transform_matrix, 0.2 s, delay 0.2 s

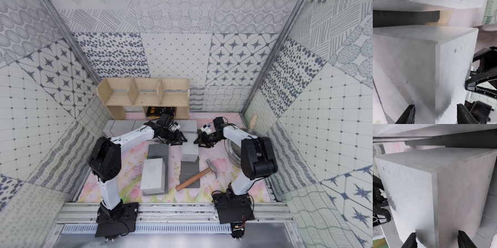R 308 -153 118, 6 78 -62, -10 -61 -79, 39. L 322 -62 132, -8 -73 -68, -9 -67 74, 41. Camera -75 -44 804, 63 -6 -78, -10 -100 0
right matrix: 0.993 -0.097 0.064 0.308 -0.110 -0.611 0.784 -0.153 -0.037 -0.786 -0.617 0.118; gripper: 0.039
left matrix: 0.993 -0.089 -0.079 0.322 -0.118 -0.671 -0.732 -0.062 0.012 0.736 -0.677 0.132; gripper: 0.041

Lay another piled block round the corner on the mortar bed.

right matrix: 0.998 -0.056 0.018 0.305 -0.042 -0.475 0.879 -0.134 -0.041 -0.878 -0.476 0.140; gripper: 0.035
left matrix: 0.983 -0.161 -0.091 0.323 -0.169 -0.578 -0.798 -0.085 0.076 0.800 -0.595 0.151; gripper: 0.039
